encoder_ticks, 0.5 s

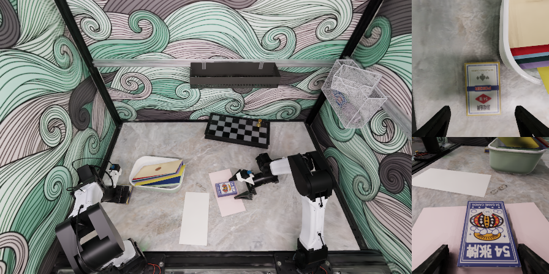R joints 13 123 61 -23 -69 -85, 299 -78 16, -17 92 -36, 98 18 0, 84. L joints 35 79 44 -37 16 37, 256 426 61, 40 -5 -91, -10 -100 1, 81. Camera -128 53 884, 65 0 -76, -1 -100 0
2191,3448,2738,1783,1268,1079,84,2448,2948,2548,1632,2224,2473,81

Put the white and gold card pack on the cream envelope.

2174,3371,2772,1629,1272,1036,85,2449,2948,2548,1630,2224,2473,81
